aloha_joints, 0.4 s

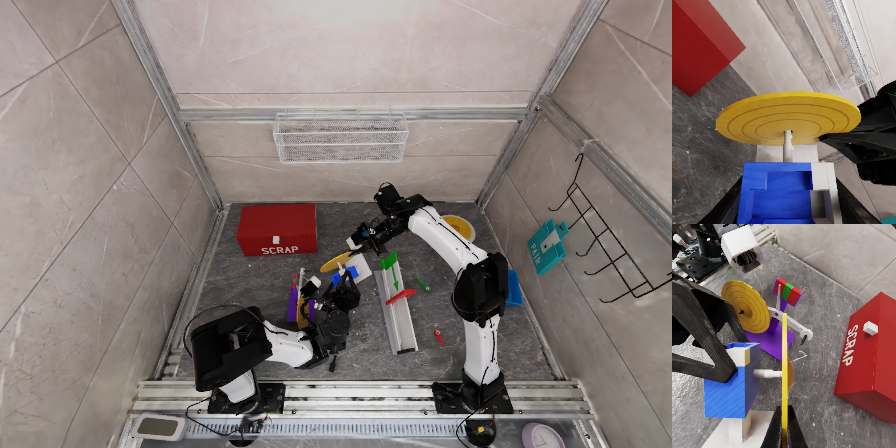R joints 28 119 113 -68 -51 -92, 340 15 217, -21 77 -60, 85 45 27, 3. L joints -65 93 27 63 -59 -58, 275 47 177, 99 -11 -5, -2 -57 82, 56. Camera -116 60 901, 64 0 -77, 0 -100 0
[-1.142, 1.626, 0.469, 1.091, -1.035, -1.010, 0.59, 0.481, 2.079, 1.968, -1.195, -0.897, -1.600, 0.03]

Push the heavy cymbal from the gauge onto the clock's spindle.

[-1.142, 1.626, 0.469, 1.091, -1.035, -1.010, 0.17, 0.481, 2.075, 1.957, -1.199, -0.898, -1.605, 0.00]
